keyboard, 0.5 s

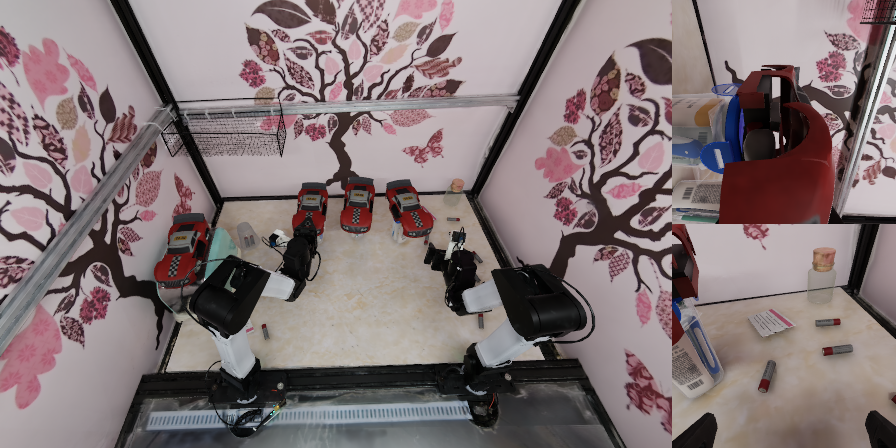R 348 753 535, 15 28 95, 99 4 -16, 92. L -107 678 584, 7 5 100, 3 -100 4, 37. Camera 860, -2 76 65, 100 3 0

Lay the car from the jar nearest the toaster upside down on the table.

L> d1 x37
